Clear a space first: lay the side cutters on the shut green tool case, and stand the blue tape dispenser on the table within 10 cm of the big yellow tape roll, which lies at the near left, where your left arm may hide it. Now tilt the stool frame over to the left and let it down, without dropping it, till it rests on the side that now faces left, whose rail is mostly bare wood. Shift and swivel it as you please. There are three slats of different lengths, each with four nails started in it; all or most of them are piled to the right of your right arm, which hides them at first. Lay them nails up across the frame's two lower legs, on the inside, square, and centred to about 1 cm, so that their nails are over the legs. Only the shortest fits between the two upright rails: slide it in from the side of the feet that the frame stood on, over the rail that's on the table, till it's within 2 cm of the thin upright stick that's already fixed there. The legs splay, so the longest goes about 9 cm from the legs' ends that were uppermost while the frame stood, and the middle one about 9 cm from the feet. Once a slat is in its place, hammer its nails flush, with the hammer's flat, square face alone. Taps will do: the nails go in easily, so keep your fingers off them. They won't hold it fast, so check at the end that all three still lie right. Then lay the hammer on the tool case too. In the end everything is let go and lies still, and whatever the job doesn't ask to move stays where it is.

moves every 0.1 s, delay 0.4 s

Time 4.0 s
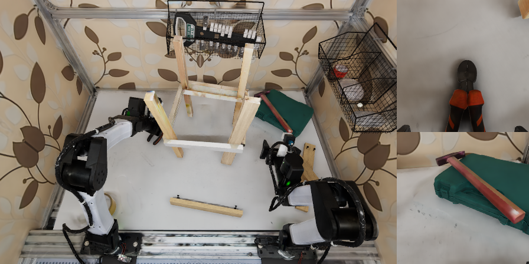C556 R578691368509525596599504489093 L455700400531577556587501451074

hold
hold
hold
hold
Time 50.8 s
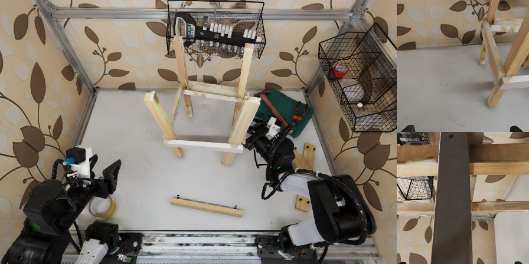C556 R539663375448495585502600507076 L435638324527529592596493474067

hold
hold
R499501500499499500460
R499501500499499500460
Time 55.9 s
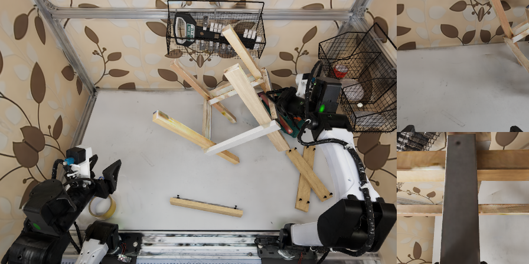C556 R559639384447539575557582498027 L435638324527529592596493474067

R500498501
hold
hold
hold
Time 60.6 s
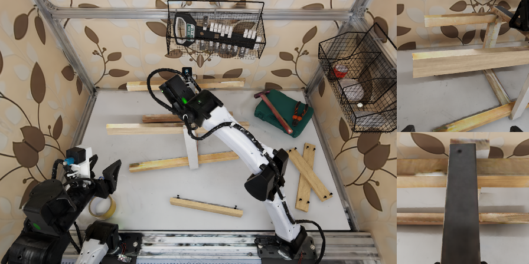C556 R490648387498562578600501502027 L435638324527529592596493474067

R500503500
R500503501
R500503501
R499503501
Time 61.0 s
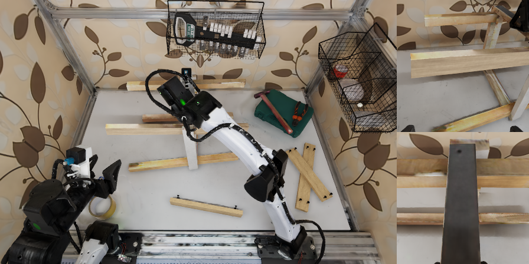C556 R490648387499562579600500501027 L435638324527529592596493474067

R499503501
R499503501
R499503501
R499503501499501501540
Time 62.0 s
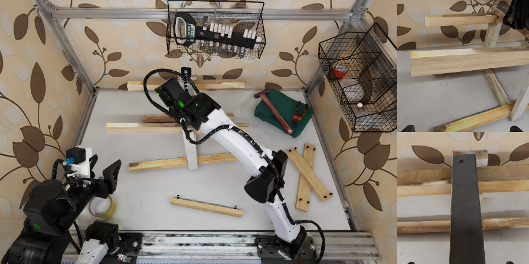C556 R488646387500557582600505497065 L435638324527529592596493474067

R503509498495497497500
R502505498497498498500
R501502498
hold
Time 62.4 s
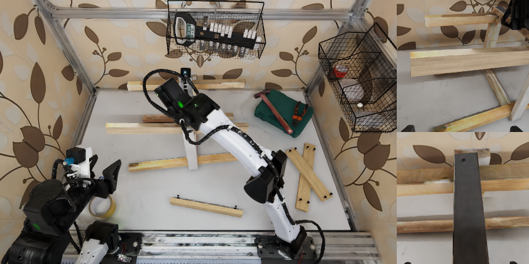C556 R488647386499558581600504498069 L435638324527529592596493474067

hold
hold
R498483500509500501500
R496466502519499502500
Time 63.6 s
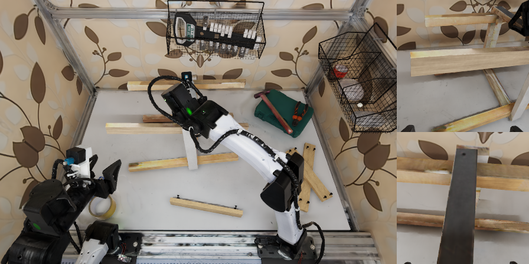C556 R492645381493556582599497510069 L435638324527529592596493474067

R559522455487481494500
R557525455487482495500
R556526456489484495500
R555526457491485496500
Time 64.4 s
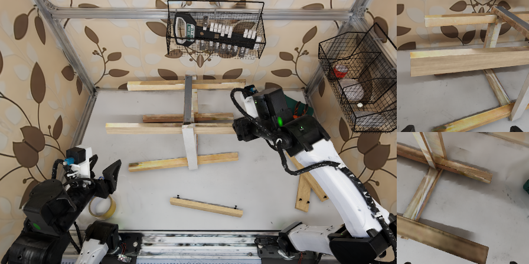C556 R538644356477573564594499535069 L435638324527529592596493474067

R549540465494493495500
R549541467494494495500
R550543468494496494500
R551543470494496493500
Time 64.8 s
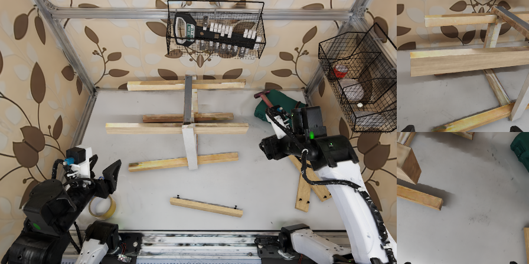C556 R560657345480581555593498537069 L435638324527529592596493474067

R553545471492497493500
R556546472491498493500
R555547476485498494500
R555548480482498495500
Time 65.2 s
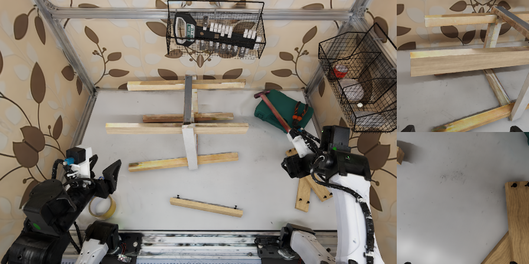C556 R581672335488588547594496533069 L435638324527529592596493474067

R548540495480494494500
R542533506479491493500
R531518517484489493500
R524508523490489492500
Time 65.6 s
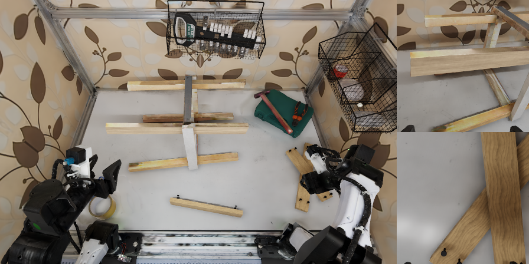C556 R600688325493594532596498527069 L435638324527529592596493474067

R512501516495492494500
R505498507497496496500
R502497501498498498500
R500496500
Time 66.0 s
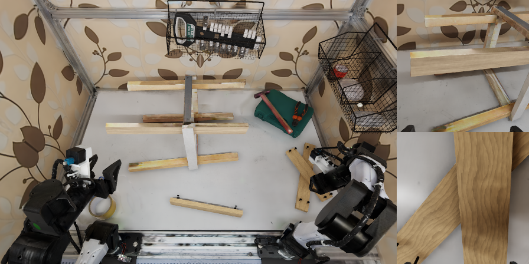C556 R612700326494599510594502534069 L435638324527529592596493474067

R499496501
R499496501
R498497500
R498498499
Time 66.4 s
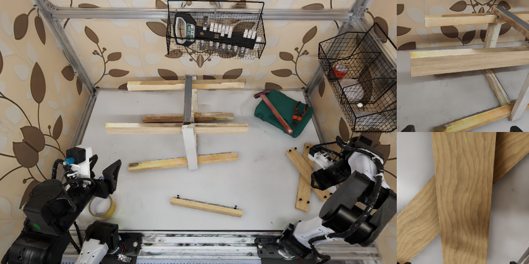C556 R615701329497600507593500537069 L435638324527529592596493474067

R498500498
R499500499
R499499500
hold
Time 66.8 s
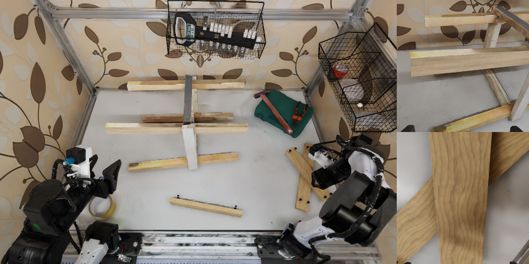C556 R615700330498600507592499538069 L435638324527529592596493474067

hold
hold
hold
R502507507502501499500
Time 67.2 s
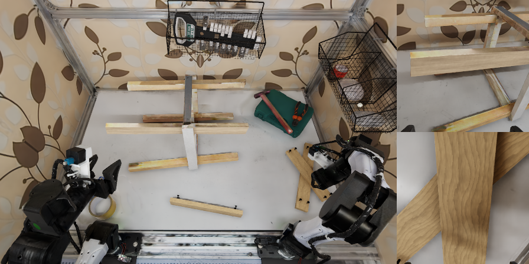C556 R615700329498600506592500539069 L435638324527529592596493474067

R503515514503502498500
R501522516502501499500
R498528515
R495527508499502501500
R494525505499502501500
R496517502
R498511500
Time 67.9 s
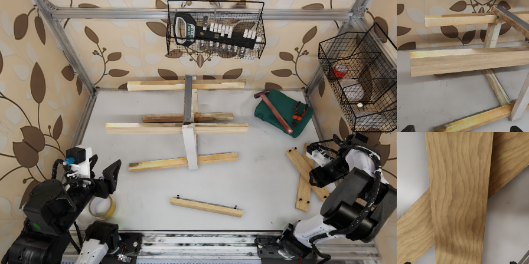C556 R615703333498600507592498540069 L435638324527529592596493474067

R499507499
R498506498
R498506497
R498506497
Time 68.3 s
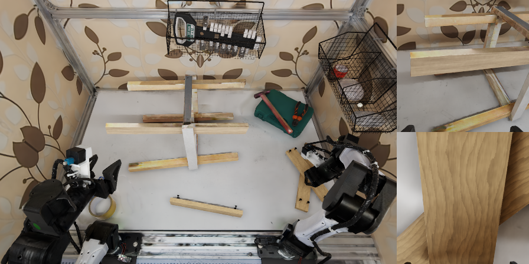C556 R613709335497600506591500540069 L435638324527529592596493474067

R498505497
R499504498
R499502499
hold
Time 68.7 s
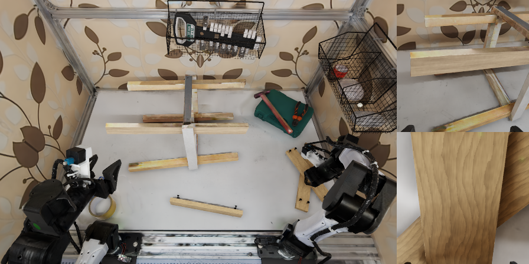C556 R613709335498600507592499540069 L435638324527529592596493474067

hold
R500500500500499500460
R500500500500499500460
R500500500500499500460
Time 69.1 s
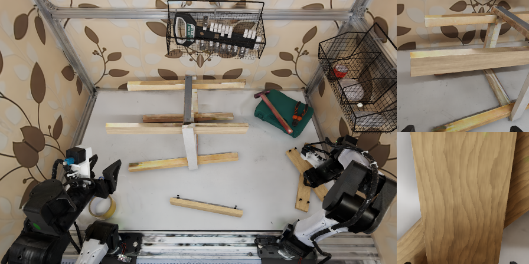C556 R613710334498600506592500539069 L435638324527529592596493474067

R499500499499499501460
R499500499499500501460
R499500500500500501460
hold
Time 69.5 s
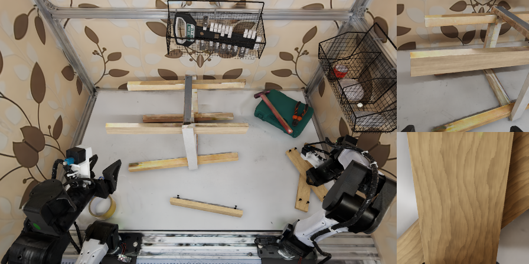C556 R613710335498600507592499538044 L435638324527529592596493474067

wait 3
R498489497501498501490
R497478494502496502490
R499470483507499501490
R502463475514503498490
R502456465520514491490
R495455459521521487490
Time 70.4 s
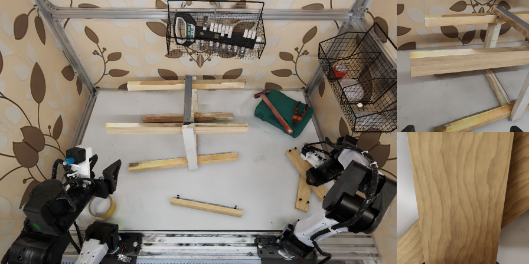C556 R613710334497600506592500539044 L435638324527529592596493474067

R473458481520518488490
R457460505519514490490
R445472532512508499490
R442482543505507507490
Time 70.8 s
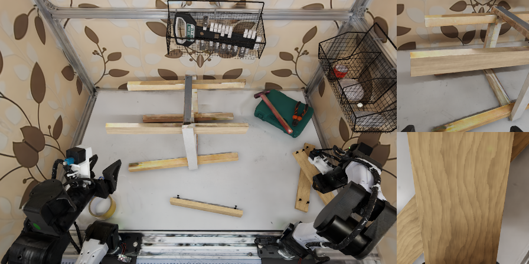C556 R614702327501599515594494534044 L435638324527529592596493474067

R451490551497510512490
R459488559494513514490
R463488564493516514490
R462488566493517514490
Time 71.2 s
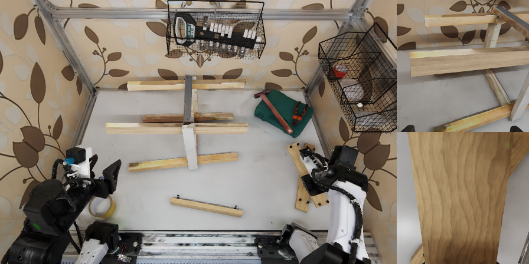C556 R597690326511594532594480527044 L435638324527529592596493474067

R459491565493517515490
R457494562492517516490
R456495561493516516490
R455496562494515515490
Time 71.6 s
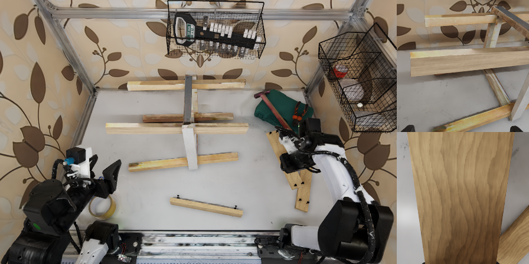C556 R582691344498599517597497524044 L435638324527529592596493474067

R456497554496513512490
R457497545498511510490
R460495525500509507490
R462493513501507505490
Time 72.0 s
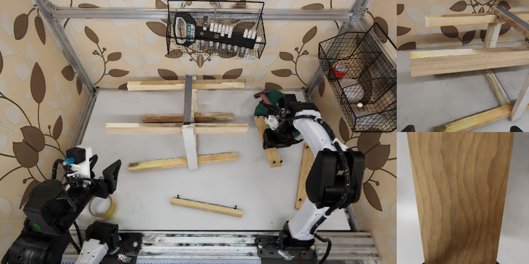C556 R569693365487599507599512511044 L435638324527529592596493474067

R461493505501506504490
R457494506502505503490
R455496506503504503490
R454497507504503503490
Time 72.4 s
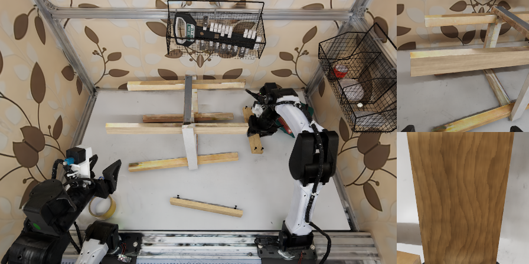C556 R556695378480598504598520503044 L435638324527529592596493474067

R454496509505503502490
R454495511505504502490
R454495512505504502490
R455495511505503502490
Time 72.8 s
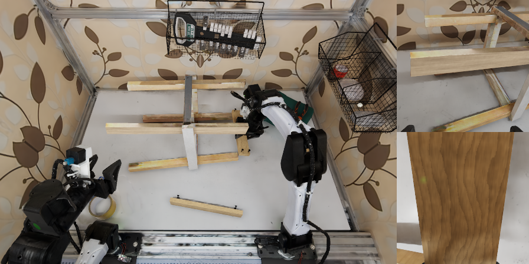C556 R542697376479598501598521501044 L435638324527529592596493474067

R459495511505503502490
R463495511505503502490
R467495511506503501490
R468495510505503501490
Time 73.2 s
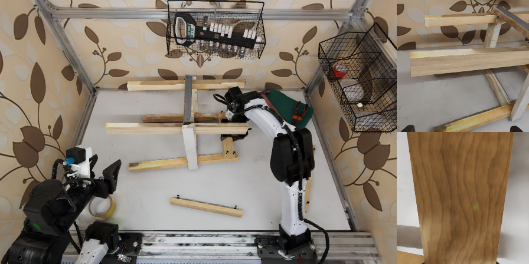C556 R529699376479598500598521501044 L435638324527529592596493474067

R470495509505502501490
R472495509505501501490
R483493508505501501490
R492492508504502501490
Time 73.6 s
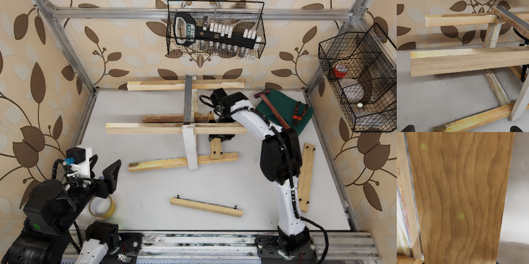C556 R516700376478598500598522502044 L435638324527529592596493474067

R497491508504502501490
R498491508504502501490
R498491508504502501490
R499492508504502501490
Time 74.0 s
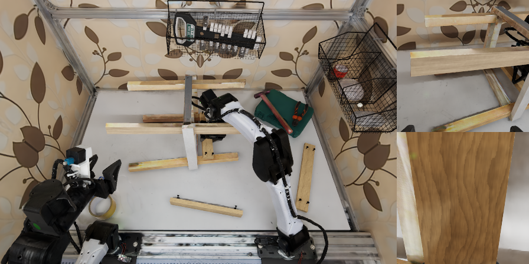C556 R508701376478598502598522503044 L435638324527529592596493474067

R499492508504501501490
R499493506503501501490
R499494506503501501490
R500496504
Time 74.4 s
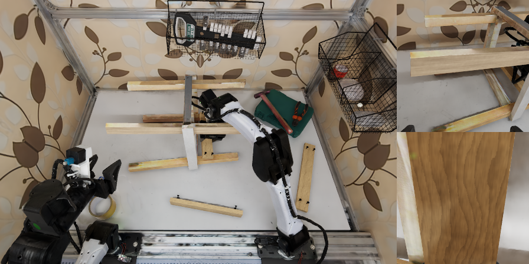C556 R508701376478598502598522502044 L435638324527529592596493474067

R500498503
R500498502
R500498501
R501498500
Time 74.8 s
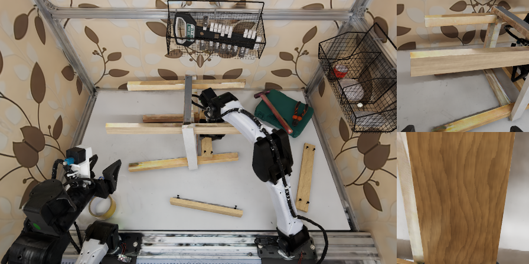C556 R507700378477597504597523501044 L435638324527529592596493474067

R501498500
hold
R501498499
R501498499
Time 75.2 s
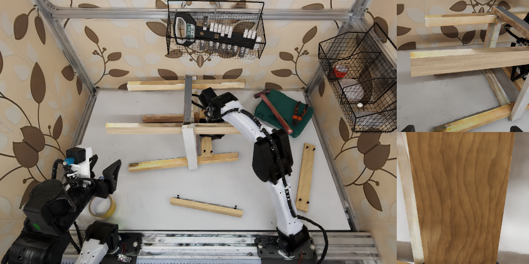C556 R507700378477597505597523501044 L435638324527529592596493474067

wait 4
R497501499
R494502500
R492504501
R489506501501499500490
R489508499
R491511498
R493511498
R496510498
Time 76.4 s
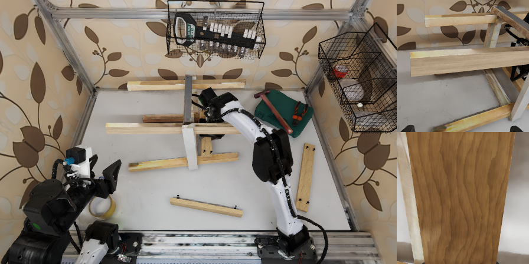C556 R507700378477597505597523501044 L435638324527529592596493474067

R496506500
R496506499
R496506499
R497506499
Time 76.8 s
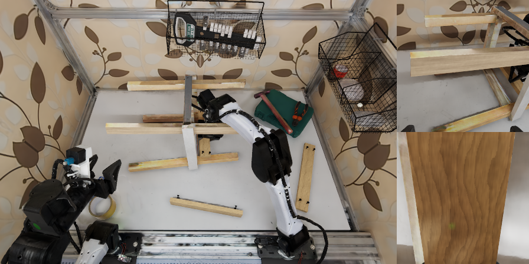C556 R505701378477597506597523502044 L435638324527529592596493474067

R498506498
R499506499
R500505499
R500506499
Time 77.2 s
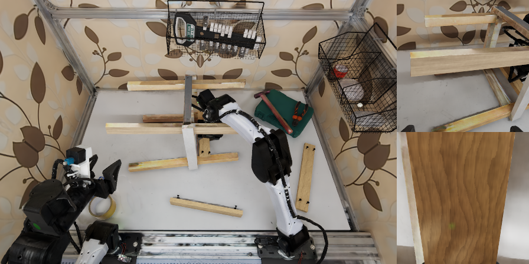C556 R505701378476597506597523502044 L435638324527529592596493474067

R500505500
R500505499
R500504500
hold
hold
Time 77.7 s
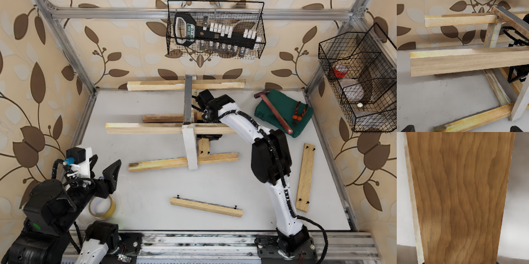C556 R504701378476597506597524502044 L435638324527529592596493474067

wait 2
R500500500499500500522
R500500500499500500522
R500500500499500500520
hold
